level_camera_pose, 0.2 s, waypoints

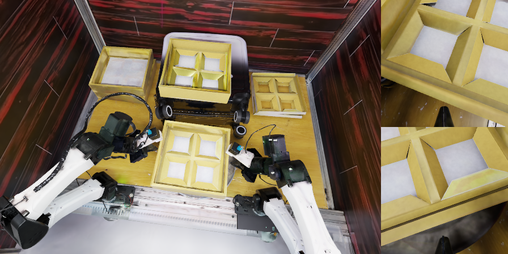R 173 759 242, -60 74 29, 47 3 88, 0. L -126 741 294, 69 71 17, 23 0 -97, 0. Camera 914, 1 89 46, 100 -1 0
R543690310440574529547503588000 L468685323569571517523500403000

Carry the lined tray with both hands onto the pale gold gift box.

R539687314439571536551500586000 L471686324568571518527500404000
